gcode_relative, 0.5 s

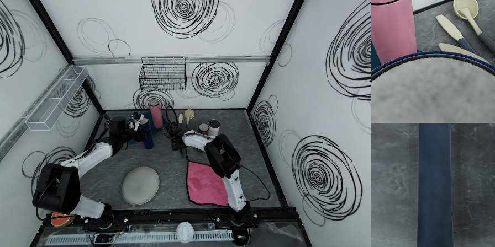R 396 -33 50, 41 7 -91, 25 -97 4, 21. L 417 160 193, 73 -48 -48, -54 -84 2, 64. Camera -133 -56 881, 65 -2 -76, -2 -100 0

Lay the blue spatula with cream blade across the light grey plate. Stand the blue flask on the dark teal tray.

T1 G91 G1 X-61.5 Y21.5 Z6.6 A0.0 B0.4 C8.2 S0.0
T2 G91 G1 X62.2 Y30.3 Z2.5 A0.0 B0.1 C6.3 S23.7
